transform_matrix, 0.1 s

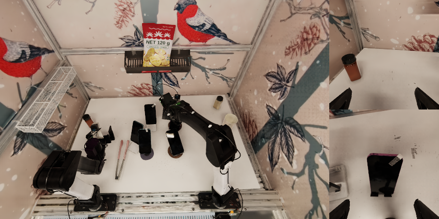R 425 -109 165, 53 -12 -84, -21 -98 0, 92. L 363 328 134, 97 18 -15, 18 -98 -2, 92. Camera -120 -48 902, 63 0 -78, -2 -100 -2
right matrix: 0.819 -0.209 0.534 0.425 -0.174 -0.978 -0.116 -0.109 0.546 0.002 -0.838 0.165; gripper: 0.092
left matrix: 0.149 0.181 0.972 0.363 0.008 -0.983 0.182 0.328 0.989 -0.020 -0.148 0.134; gripper: 0.092

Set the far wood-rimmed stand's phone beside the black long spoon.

right matrix: 0.802 -0.249 0.543 0.453 -0.217 -0.968 -0.123 -0.113 0.556 -0.019 -0.831 0.141
